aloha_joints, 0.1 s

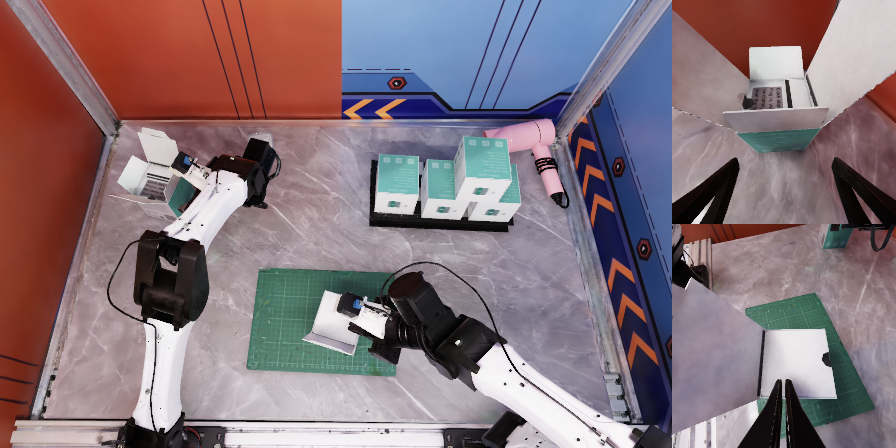R joints 42 70 42 -21 -23 -22, 198 -40 129, 20 69 -69, 95 -30 -2, 4. L joints -16 141 118 -63 -59 -85, 504 311 89, 28 82 -50, 95 -32 -1, 93. Camera 6 -14 950, 44 1 -90, 1 -100 -1
[-0.279, 2.452, 2.058, -1.101, -1.030, -1.478, 1.00, 0.728, 1.221, 0.728, -0.359, -0.397, -0.381, 0.05]

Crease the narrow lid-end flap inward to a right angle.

[-0.279, 2.452, 2.058, -1.101, -1.030, -1.478, 1.00, 0.686, 1.041, 0.666, -0.435, -0.464, -0.361, 0.32]
